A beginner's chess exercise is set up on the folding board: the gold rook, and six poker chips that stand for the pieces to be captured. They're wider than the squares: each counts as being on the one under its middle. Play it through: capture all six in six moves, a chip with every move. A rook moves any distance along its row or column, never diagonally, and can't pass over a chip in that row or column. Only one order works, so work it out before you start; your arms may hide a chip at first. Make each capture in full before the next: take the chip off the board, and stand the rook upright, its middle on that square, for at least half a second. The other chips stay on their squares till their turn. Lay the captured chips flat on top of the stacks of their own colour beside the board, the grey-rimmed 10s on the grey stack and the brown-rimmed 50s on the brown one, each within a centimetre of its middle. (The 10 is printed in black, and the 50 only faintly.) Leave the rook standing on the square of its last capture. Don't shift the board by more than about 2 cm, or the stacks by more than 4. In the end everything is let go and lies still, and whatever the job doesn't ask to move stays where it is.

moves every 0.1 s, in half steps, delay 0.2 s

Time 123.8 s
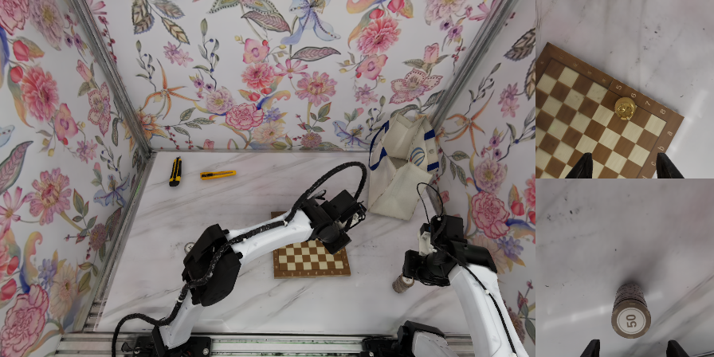C551 R600694326508596527596500471050 L549691349540588525550502414048

hold
hold
hold
hold
hold
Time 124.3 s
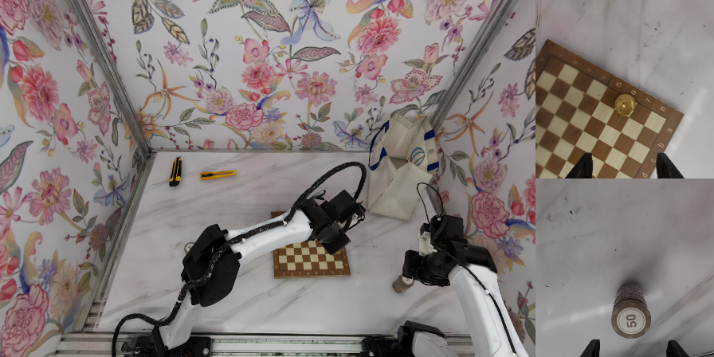C551 R600694326508596527596500471050 L548691349540588525550502414048

hold
hold
hold
hold
hold
